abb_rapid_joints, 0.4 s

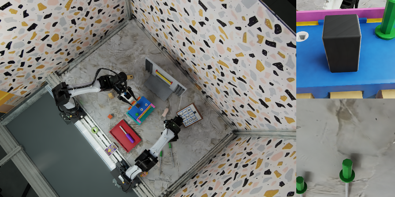R joints 8 125 103 -84 19 -50, 359 -313 77, -21 -36 -91, 87 -50 -1, 35. L joints -21 97 67 -15 55 39, 339 34 197, 10 -91 -40, -99 -10 -1, 40. Camera 289 -169 1508, 10 12 -99, 76 -65 0
T_ROB_R: MoveAbsJ [7.8,125.4,102.5,-84.4,18.7,-49.6], vmax, fine, tool0;
T_ROB_R: g_MoveTo 35.0;
T_ROB_L: MoveAbsJ [-20.7,97.5,67.1,-14.6,55.3,39.2], vmax, fine, tool0;
T_ROB_L: g_MoveTo 40.1;

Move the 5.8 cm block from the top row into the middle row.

T_ROB_R: g_MoveTo 36.1;
T_ROB_L: MoveAbsJ [-21.2,97.9,66.2,-14.2,53.6,38.3], vmax, fine, tool0;
T_ROB_L: g_MoveTo 41.0;
